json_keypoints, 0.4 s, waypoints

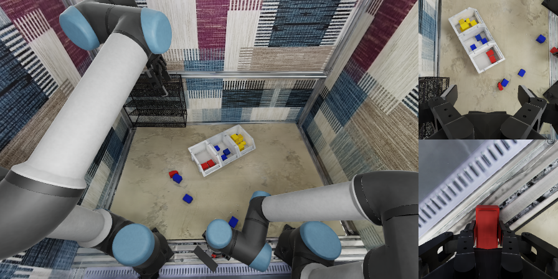R 9 31 24, 0 0 -100, 65 76 0, 30. L 440 199 520, 0 -28 -96, -100 0 0, 85. Camera -106 57 884, 63 -1 -77, -2 -100 -1
{"right": {"points": [9.2, 30.8, 144.0, -7.2, 11.8, 24.0, 25.2, 49.7, 24.0]}, "left": {"points": [439.7, 232.5, 635.4, 387.1, 199.1, 520.2, 492.0, 199.3, 520.0]}}

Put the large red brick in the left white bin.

{"right": {"points": [64.3, 37.5, 172.3, 57.6, 29.8, 52.3, 70.6, 45.1, 52.3]}, "left": {"points": [439.4, 233.1, 635.3, 387.1, 199.1, 520.1, 492.0, 199.5, 520.1]}}
